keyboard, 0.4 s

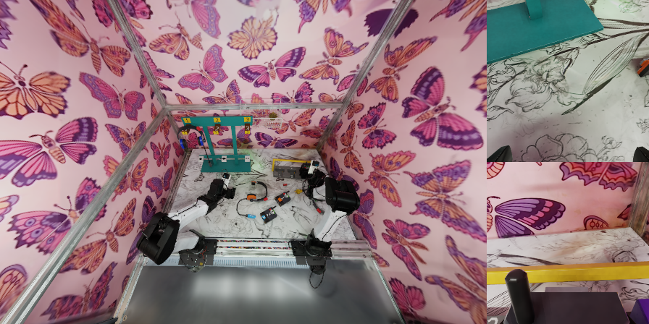R 429 776 577, 10 18 98, 99 5 -11, 64. L -111 781 430, 33 61 72, 92 -3 -39, 85. Camera 872, -2 78 63, 100 2 0

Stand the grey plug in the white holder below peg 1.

R> x15 L> a35 w29 i5 q6 l1
